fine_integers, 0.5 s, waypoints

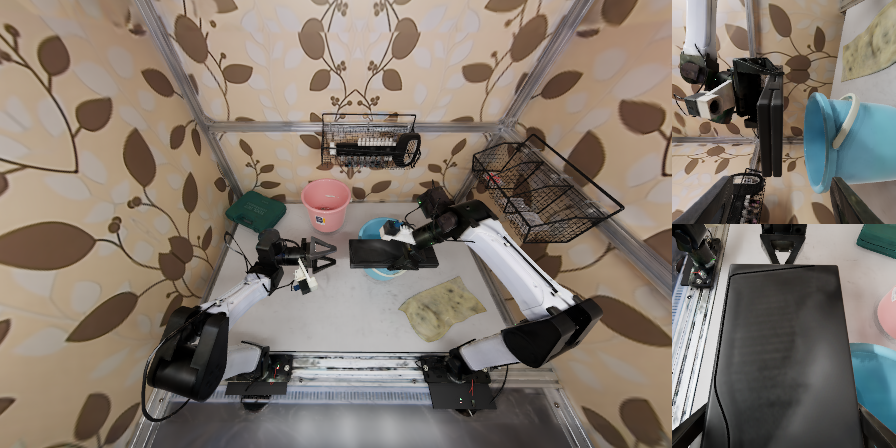R 265 -92 267, -1 69 -72, 100 1 -1, 90. L 261 80 257, 2 -100 -1, -2 1 -100, 69. Camera -55 64 798, 63 1 -78, 1 -100 0
26515,-9243,26745,-17594,-17806,-7009,9042,26098,8009,25685,460,-22364,22042,6925

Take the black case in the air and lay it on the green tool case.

26544,-9277,26437,-17647,-17791,-6898,5994,26297,2125,26259,402,-22531,21983,7022
